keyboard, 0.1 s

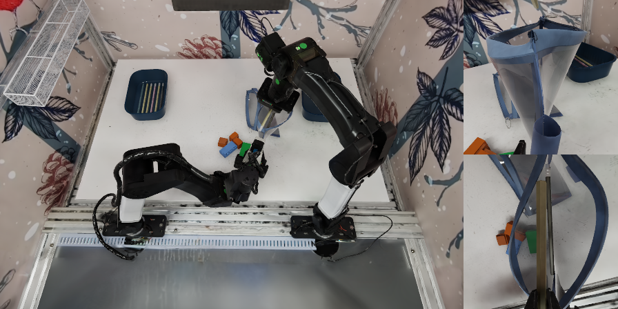R 105 627 492, -9 97 21, 88 18 -45, 6. L 71 745 429, 36 12 93, 92 10 -37, 14. Camera 882, -2 88 47, 100 2 0

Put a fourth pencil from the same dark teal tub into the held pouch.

R> d4 f8 w10 k1 x6 L> x14
